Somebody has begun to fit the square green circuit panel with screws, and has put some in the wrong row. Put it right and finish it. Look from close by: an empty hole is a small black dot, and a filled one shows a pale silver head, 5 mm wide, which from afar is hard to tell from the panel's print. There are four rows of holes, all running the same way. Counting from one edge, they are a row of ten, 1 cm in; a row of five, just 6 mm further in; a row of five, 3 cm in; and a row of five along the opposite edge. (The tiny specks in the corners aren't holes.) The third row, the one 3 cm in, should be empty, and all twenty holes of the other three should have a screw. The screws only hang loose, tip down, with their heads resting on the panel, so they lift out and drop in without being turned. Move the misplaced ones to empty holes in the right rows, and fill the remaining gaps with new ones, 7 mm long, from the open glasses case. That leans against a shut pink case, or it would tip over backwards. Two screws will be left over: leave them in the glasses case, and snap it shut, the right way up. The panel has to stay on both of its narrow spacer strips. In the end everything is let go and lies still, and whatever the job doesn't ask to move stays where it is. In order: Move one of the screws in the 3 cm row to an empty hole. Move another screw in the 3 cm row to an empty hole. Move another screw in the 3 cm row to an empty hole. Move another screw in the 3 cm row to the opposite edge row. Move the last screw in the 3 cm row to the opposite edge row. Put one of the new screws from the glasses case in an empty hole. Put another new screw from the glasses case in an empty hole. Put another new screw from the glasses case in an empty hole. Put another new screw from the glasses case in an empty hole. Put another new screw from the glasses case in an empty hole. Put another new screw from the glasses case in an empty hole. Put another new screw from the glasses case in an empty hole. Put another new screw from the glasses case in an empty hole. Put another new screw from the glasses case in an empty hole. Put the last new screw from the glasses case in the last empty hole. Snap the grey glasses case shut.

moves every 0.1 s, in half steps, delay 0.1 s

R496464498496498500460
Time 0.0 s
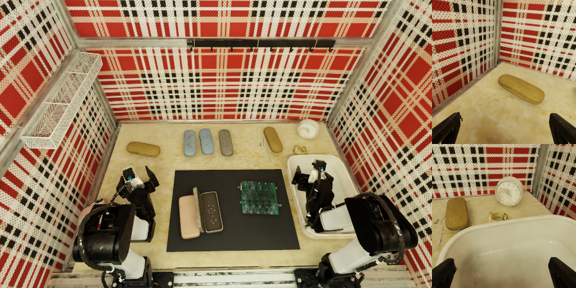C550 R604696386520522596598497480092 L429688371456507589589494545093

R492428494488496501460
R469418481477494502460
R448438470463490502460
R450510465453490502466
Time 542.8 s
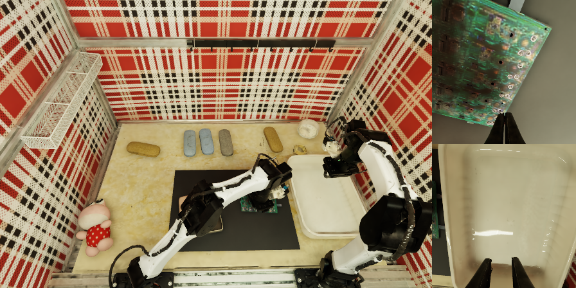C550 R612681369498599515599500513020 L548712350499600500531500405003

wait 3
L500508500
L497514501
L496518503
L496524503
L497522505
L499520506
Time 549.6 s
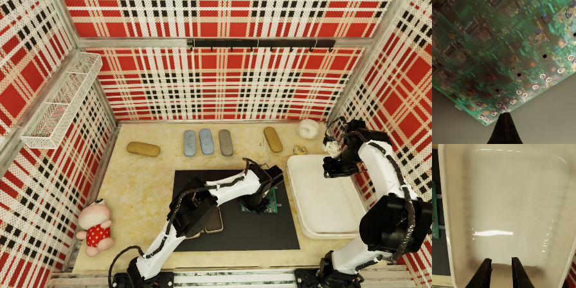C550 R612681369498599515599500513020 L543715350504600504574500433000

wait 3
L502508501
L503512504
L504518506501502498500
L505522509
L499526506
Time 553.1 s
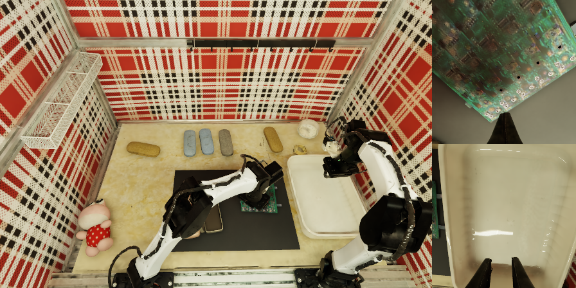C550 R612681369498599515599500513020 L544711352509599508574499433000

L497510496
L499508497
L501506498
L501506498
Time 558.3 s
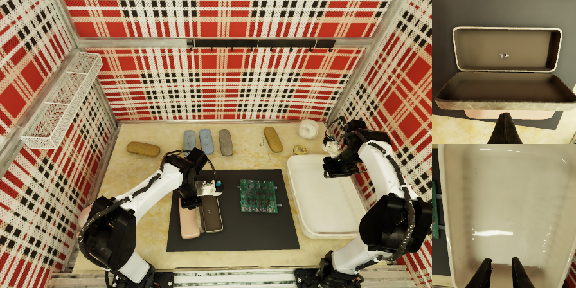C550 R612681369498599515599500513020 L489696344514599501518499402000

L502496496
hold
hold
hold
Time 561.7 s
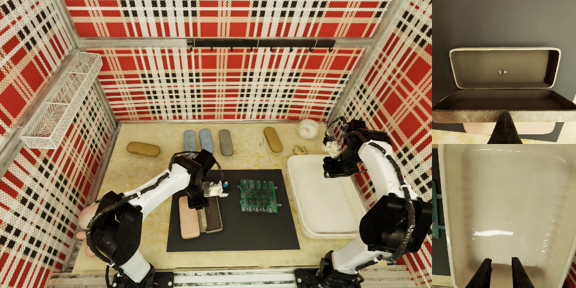C550 R612681369498599515599500513020 L496698345516599501516498401000

L519508507
L515508505501494503500
L512508503500494504500
L505506503500494504500
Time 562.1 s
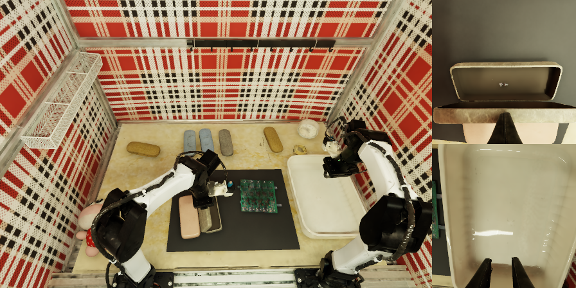C550 R612681369498599515599500513020 L500699346518598502516499401000

L499500502500494504500
L498494504503494504500
L498490504503496504500
L498490504504496502500
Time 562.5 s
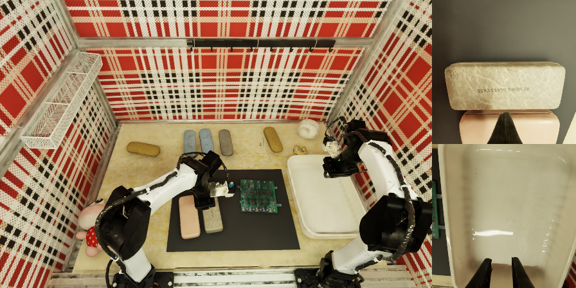C550 R612681369498599515599500513020 L500701346517599500517498401000

L498490504504496502500
L498490504
L499490502
L502490501
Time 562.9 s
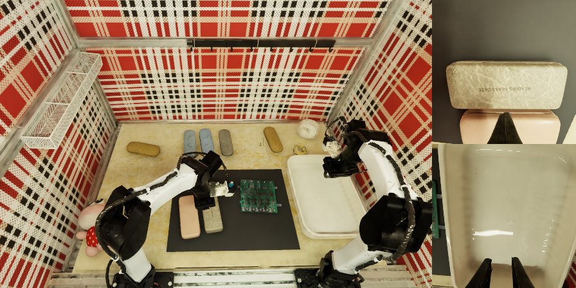C550 R612681369498599515599500513020 L500701347516599501518498402000

L500492500
L500492500
L498494499
L500494500
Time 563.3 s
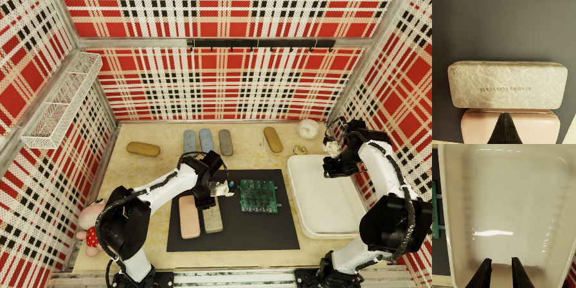C550 R612681369498599515599500513020 L500701347516599502518499402000

L500494500
L500496500
hold
hold
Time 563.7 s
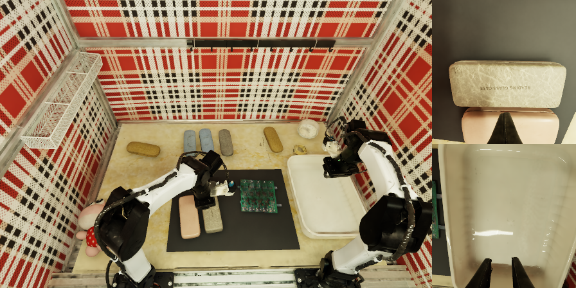C550 R612681369498599515599500513020 L500700347516599502518499402000

hold
hold
L504488497504492495530
L506474496509486491530
L514472489514474485516
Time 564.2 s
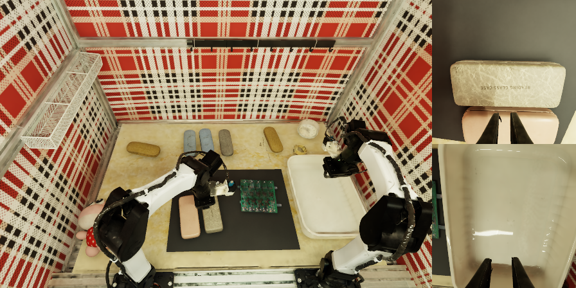C550 R612681369498599515599500513020 L500699347517598504520500402021

L518482482516464481500
L524500478518458477500
L528506484521454475500
L534508490522452473500
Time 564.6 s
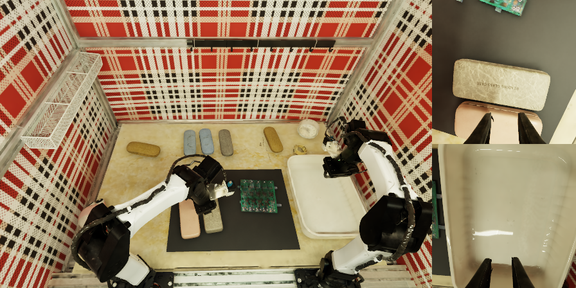C550 R612681369498599515599500513020 L502695342524596514534506406029

L539504497526450470500
L544500501526448470500
L544498501526446468500
L543496503529444467500
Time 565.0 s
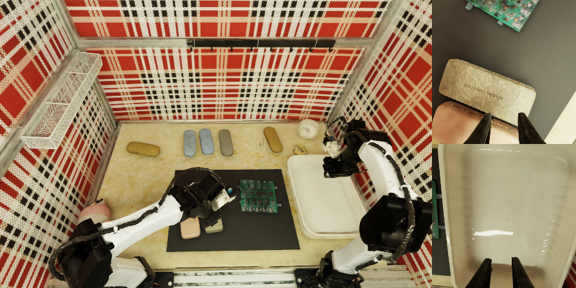C550 R612681369498599515599500513020 L508696335531590531555510417029

L539496501529442467500
L539496503529442467500
L538492505530440466500
L534492508530440466500
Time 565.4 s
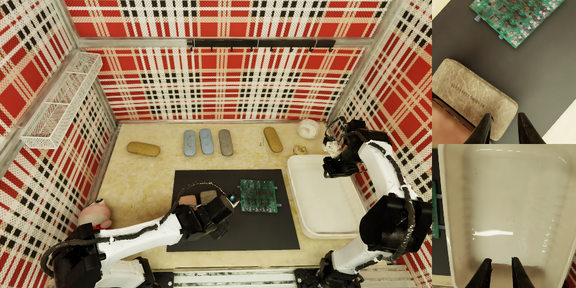C550 R612681369498599515599500513020 L515697331533581548572511431029

L530492506531440464500
L525500508530438466500
L522510504529438467500
L516518508524450474500
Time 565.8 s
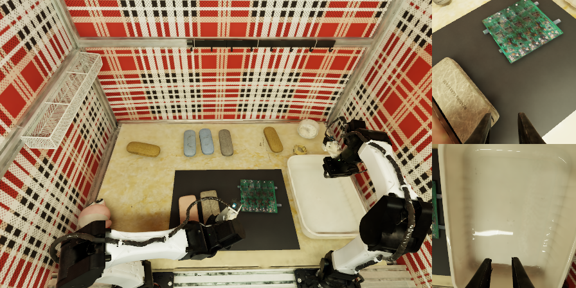C550 R612681369498599515599500513020 L520696328532571563585508448029

L511522510518464482500
L506520512513476486500
L502522510511484492500
L498526508509488495500
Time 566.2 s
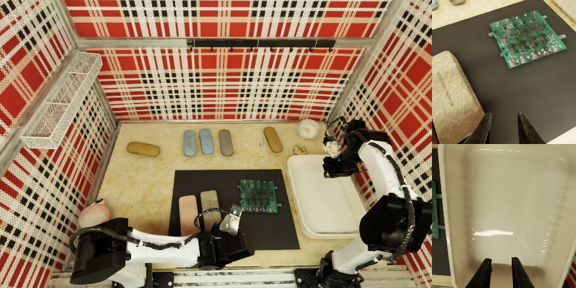C550 R612681369498599515599500513020 L524699327528564572592503462029

L499528506507492499500
L497528505507494499500
L498528504506494501500
L496530503506494501500
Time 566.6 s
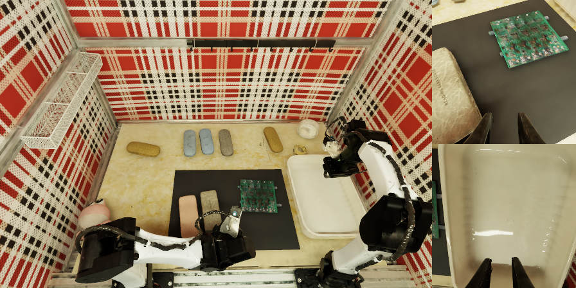C550 R612681369498599515599500513020 L524701327527563572593502463029

L498524504506496501500
L495518506506496501500
L493512505506496501500
L493512505507496503500
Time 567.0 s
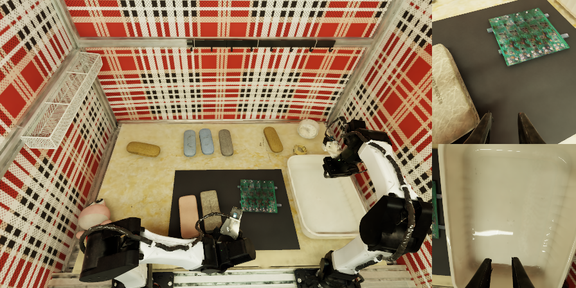C550 R612681369498599515599500513020 L525703327528563573593501464029

L491512505507496503500
L491514505506496505500
L491512505505496504500
L496506505
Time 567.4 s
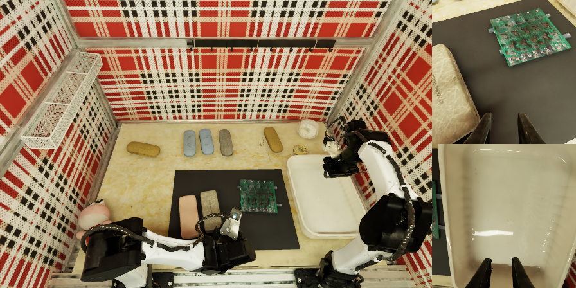C550 R612681369498599515599500513020 L524705327526562574593503465029

hold
hold
hold
hold
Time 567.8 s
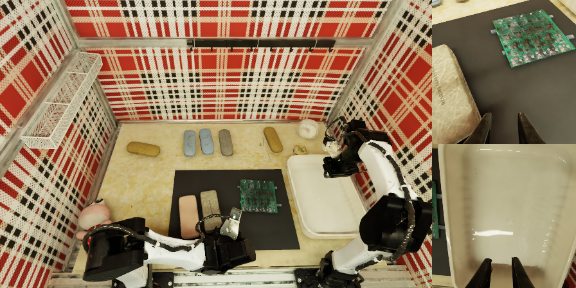C550 R612681369498599515599500513020 L524704327525561575594503466029

hold
hold
hold
hold
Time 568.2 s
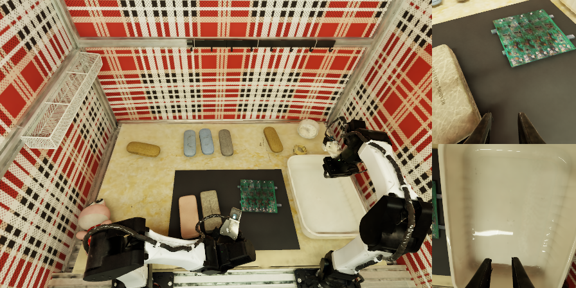C550 R612681369498599515599500513020 L524705327525561575594503466029

hold
hold
hold
hold
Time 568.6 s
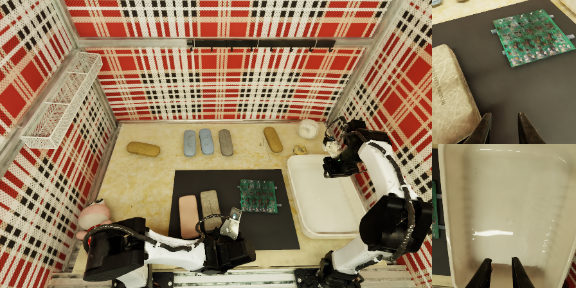C550 R612681369498599515599500513020 L524705327525561575594503466029

hold
hold
hold
hold
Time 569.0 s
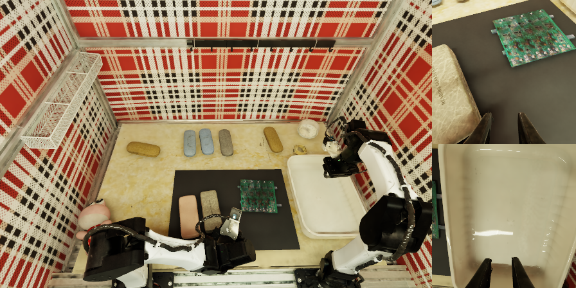C550 R612681369498599515599500513020 L524705327525561575594503466029

done
